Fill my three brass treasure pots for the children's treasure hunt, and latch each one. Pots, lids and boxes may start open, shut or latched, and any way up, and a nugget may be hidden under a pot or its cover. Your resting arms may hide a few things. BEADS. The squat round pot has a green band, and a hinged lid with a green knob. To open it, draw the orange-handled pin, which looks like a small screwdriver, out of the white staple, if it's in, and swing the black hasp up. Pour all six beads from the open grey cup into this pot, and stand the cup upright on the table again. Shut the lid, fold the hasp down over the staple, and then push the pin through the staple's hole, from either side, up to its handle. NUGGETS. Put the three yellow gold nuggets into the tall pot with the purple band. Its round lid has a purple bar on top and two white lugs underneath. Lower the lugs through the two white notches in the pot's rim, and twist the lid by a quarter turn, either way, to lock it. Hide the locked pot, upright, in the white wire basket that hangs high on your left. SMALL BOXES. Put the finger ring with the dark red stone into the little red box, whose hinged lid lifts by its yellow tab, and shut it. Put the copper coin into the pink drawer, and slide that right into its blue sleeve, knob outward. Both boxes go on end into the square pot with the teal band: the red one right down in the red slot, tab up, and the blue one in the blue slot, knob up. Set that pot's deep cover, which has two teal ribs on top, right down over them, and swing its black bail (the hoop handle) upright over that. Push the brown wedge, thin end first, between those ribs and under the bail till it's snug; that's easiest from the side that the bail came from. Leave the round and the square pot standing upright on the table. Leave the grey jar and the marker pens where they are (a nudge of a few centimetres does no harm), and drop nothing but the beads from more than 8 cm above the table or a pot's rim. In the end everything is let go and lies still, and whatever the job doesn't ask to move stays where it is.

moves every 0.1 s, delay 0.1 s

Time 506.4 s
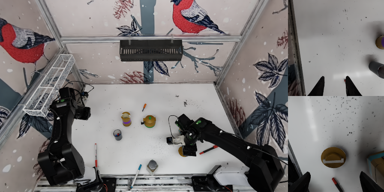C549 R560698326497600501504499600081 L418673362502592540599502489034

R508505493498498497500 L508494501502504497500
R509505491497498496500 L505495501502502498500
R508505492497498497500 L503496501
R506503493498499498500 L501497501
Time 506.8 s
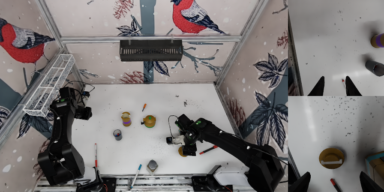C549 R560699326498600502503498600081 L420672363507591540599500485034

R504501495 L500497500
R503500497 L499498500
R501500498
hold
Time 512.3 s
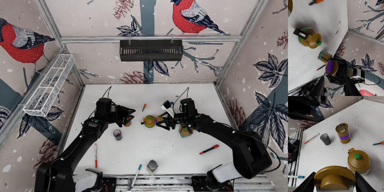C549 R521677358410541514530536589062 L489664360576545548520415549034

R471464520502505528490 L515494509500497493500
R472464519502506528490 L505494510502497496500
R474462520502507528490 L502495508502498498500
R474471517501506525490 L502497506
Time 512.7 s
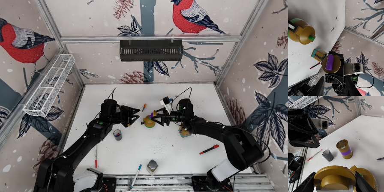C549 R513673363404521519527545585061 L494663361577540549513414550034

R474481516499505521490 L502499505
R481485511500504516490 L502499504
R489483508502504511490 L502499502
R495477506506504509490 L501499501
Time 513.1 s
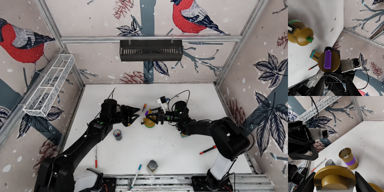C549 R507674366403509521523554581061 L494663362577539550512414550034

R497478506507503508490
R497481504506503507490
R496483504506502506490
R497486503505502505490
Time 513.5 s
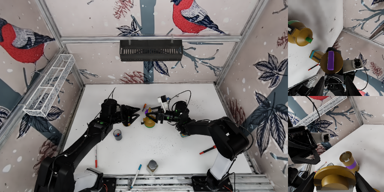C549 R506671367403505523522554581061 L495663363577539550511414549034

R497490502504501503490
R499493502503501502490
R499496502
R499498502
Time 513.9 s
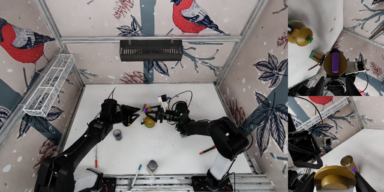C549 R506668367403501524521552583061 L495663363577539550512414549034

hold
hold
hold
hold
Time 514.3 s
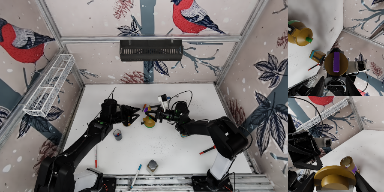C549 R506668368403501525521551583061 L495663363577539550512414549034

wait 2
L514501510501500500500
L527504521502499500500
L532508523502499500500
L528505522502498500500
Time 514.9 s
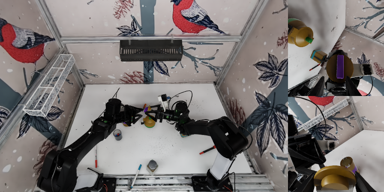C549 R505668368403501525521551583061 L500667365578541547514415550034

L515497515502497499500
L506493511502497498500
L500491508502497498500
L500490506502498498500
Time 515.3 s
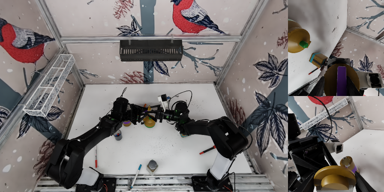C549 R506668368403501525522551583061 L506669368577542547515415550034

L500491505501498498500
L500492505
L500493504
L500495503
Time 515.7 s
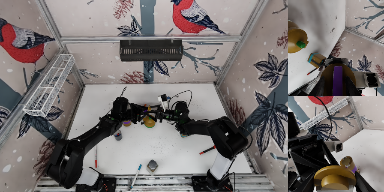C549 R505668368403501525522551583061 L506668369578541548514414550034

L499497502
hold
hold
hold
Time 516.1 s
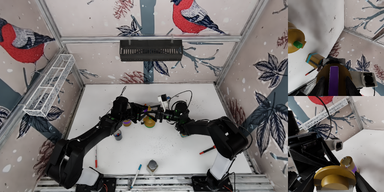C549 R505668368403501525522551583061 L506667369577540549513414549034

L500501500500500500492
L500501500500500500492
L500501500500500500484
L500501500500500500484
L500501500500500500486
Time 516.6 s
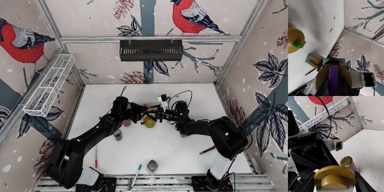C549 R505668368403501525522551583061 L506667369577540549513414549018

L500500500501500500494
L500500500500500500495
hold
hold
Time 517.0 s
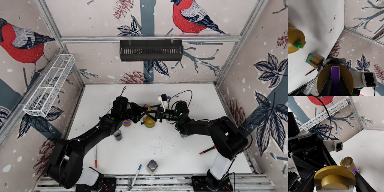C549 R505668368403501525522552583061 L506667369577540549513414549013

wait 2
L500500500500500500504
hold
L500500500500500500490
hold
L500501500500500500504
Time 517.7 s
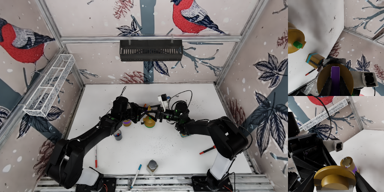C549 R505668368403501525522552583061 L506667369577540549513414549013

hold
hold
hold
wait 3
R500501499501500500521
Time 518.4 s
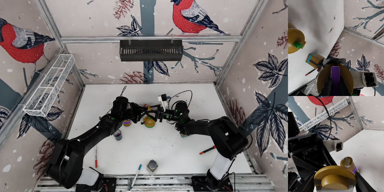C549 R505668368403501525522552583061 L506667369577540549513414549013

R500501498500500500521
R500501499499500500515
R501501501497501501500
R502501502496501501500
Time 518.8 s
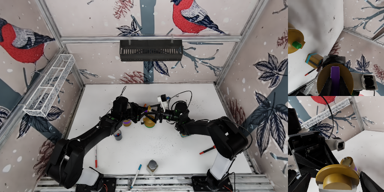C549 R505668367403501523521548585081 L506667370578539549513414549013

R502501502496501501500
R501500502497501501500
R501500502497501501500
R501500502
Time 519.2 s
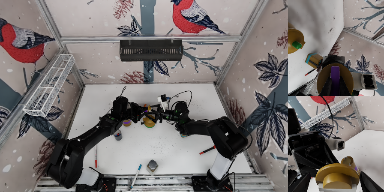C549 R505668367403501523520550584081 L506667370578539549513414549013

R501500502
R501500502
R501501502
R501501502
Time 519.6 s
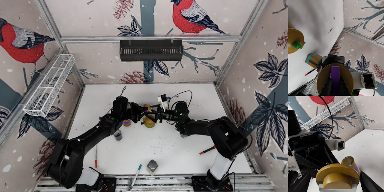C549 R505668367403501523520551583081 L506667370578539549513414549013

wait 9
R517502502502504499500
R535503503503508498500
R531507506507515495500
R516502508512519493500
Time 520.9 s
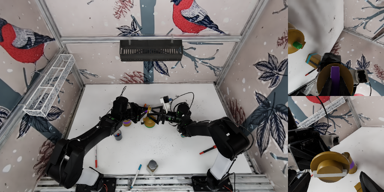C549 R511672368404504528526553581081 L506667369577540549513414549013

R488505506515521490500 L480506491496505507500
R473514504514522486500 L460513483492510515500
R467519505513524484500 L444506488492511517500
R468523509512526482500 L441490494494513515500
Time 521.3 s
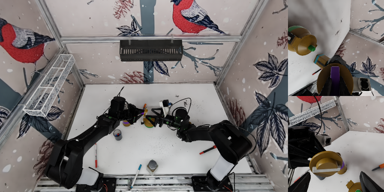C549 R507675367411508545544540580081 L498672368574549545522418554013

R469523514512529481500 L440480496497514511500
R469515516513529481500 L439483494496515508500
R464498515516528485500 L437494487494515504500
R461486513518527489500 L436497482493514500500
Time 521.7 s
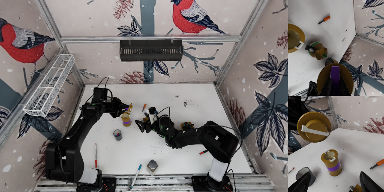C549 R494683365424517563565522573081 L475666373569559541535423553013

R460500509516522492500 L436493478497512494500
R461518504513518494500 L436488477501510489500
R477546505507513493500 L437490475506506485500
R489561505503509493500 L438492475509503482500
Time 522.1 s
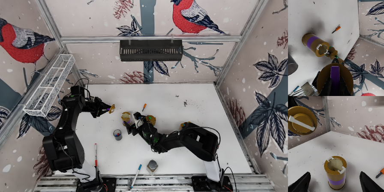C549 R479688365437515576578505563081 L449667371571560537537424553013

R498536506503506497500 L437502476508497480500
R498506506504504502500 L434507480507491479500
R495480506505502506500 L447501489506489483500
R500500500500500500500 L500500500500500500500
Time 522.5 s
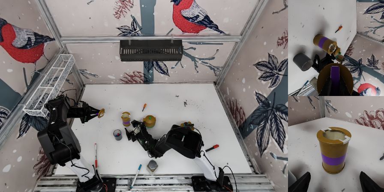C549 R480706365443522579581497559081 L437670366576553537533419548013

R500500500500500500500 L500500500500500500500
L503499503498497501500
L504498501496497500500
L505496498496498498500
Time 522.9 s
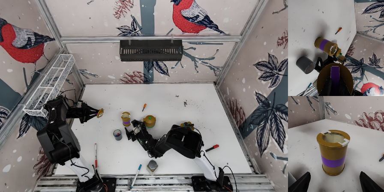C549 R480706365443520580581498558081 L435671367576553538535418545013

L506493496497499498500
L506492495497499497500
L506492495498499497500
L517494495509505512500
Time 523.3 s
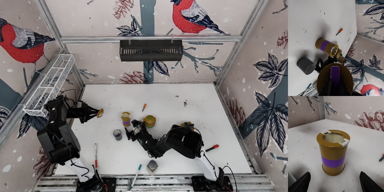C549 R480706365443520580581498558081 L435672367575554538535419547013

L527496494522511526500
R498494501501500501500 L528493491530516535500
R497488502503500502500 L518491491533517536500
R495483503503500503500 L504496493532515536500
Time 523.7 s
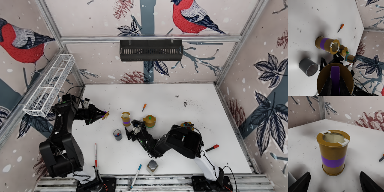C549 R480706365443520580581498558081 L445670362567562540557422526013

R493479503504500504500 L499501492530515536500
R493478503504500505500 L499500491530516537500
R493479503504501505500 L498496491532517538500
R493479503504501505500 L497495491532517538500
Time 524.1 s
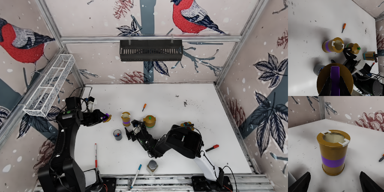C549 R480706365443520580581497558081 L448669356552570549582443494013

R493479503503500505500 L497495492532517538500
R492479502503500505500 L501495490530516534500
R492479502503500505500 L505495488528515530500
R493481502503500505500 L502495495520509520500
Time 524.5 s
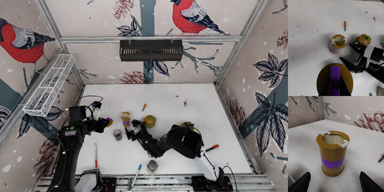C549 R480705366444520580582497558081 L451669349539569561591478466013

R496485501502500504500 L497494504513505513490
R498489499502500503500 L493494512508501507504
R499491499 L494496512506500505500
R499493500 L495496511505500504500
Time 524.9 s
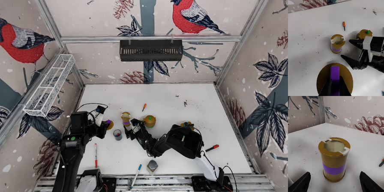C549 R478702366443516581582499558081 L452668346536566566590492458013

R500497500 L496496510504499503490
L497496508504500502490
L498497506503500501504
L499498503
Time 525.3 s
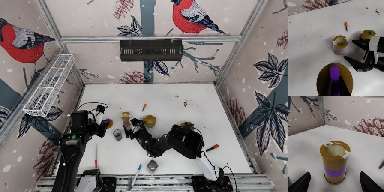C549 R478700366443515581582499558081 L451668348534566567591496458013

hold
hold
L501501499499500500490
L501501499499500500504
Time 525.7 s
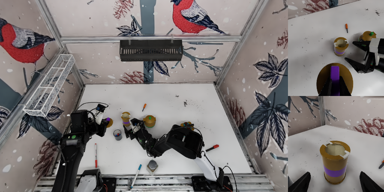C549 R478700366443515581582499558081 L451667349534565568591497458013

R490506513499499498500
R480509525498499497500
R476511532498499498500 L500501499499499499490
R481525532497500495500
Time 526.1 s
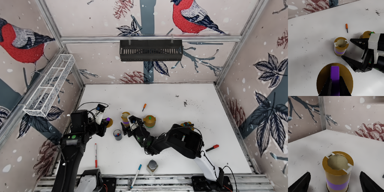C549 R473694370443509581582502557081 L451667349534565568591497458013

R492539519495499492500 L500501499499499500504
R497540508494498491500
R500534500495498492500
R500528500496498493500
